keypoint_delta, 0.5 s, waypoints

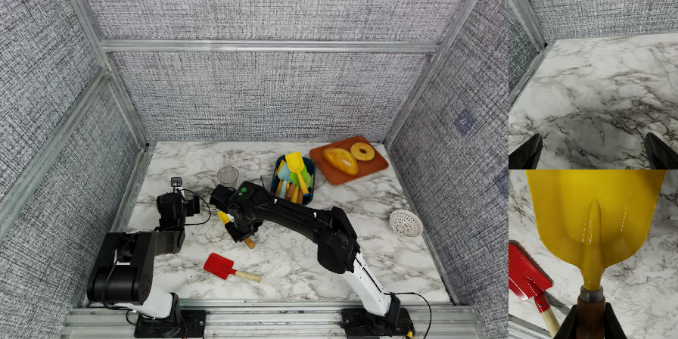R -30 798 367, -3 100 5, 81 0 59, 22. L -264 788 516, -15 42 90, 99 11 12, 91. Camera 883, 1 78 63, 100 -1 0

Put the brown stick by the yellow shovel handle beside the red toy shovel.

R469552475525501513491500486 L500500500
